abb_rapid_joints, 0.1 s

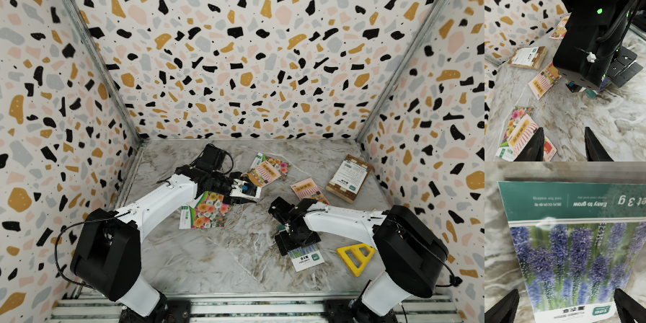R joints 42 100 55 -51 7 26, 202 -147 21, 1 -16 -99, 29 -94 16, 94. L joints -27 95 70 -29 50 75, 301 12 200, 0 -86 -51, -87 25 -42, 39. Camera -55 61 795, 64 -2 -77, -1 -100 1
T_ROB_R: MoveAbsJ [42.2,99.9,54.9,-51.2,7.1,26.1], vmax, fine, tool0;
T_ROB_R: g_MoveTo 94.3;
T_ROB_L: MoveAbsJ [-26.7,95.4,70.4,-28.5,49.8,75.0], vmax, fine, tool0;
T_ROB_L: g_MoveTo 38.6;

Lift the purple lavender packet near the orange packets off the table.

T_ROB_R: MoveAbsJ [40.9,99.6,52.6,-47.2,7.5,24.9], vmax, fine, tool0;
T_ROB_R: g_MoveTo 94.9;
T_ROB_L: g_MoveTo 39.6;
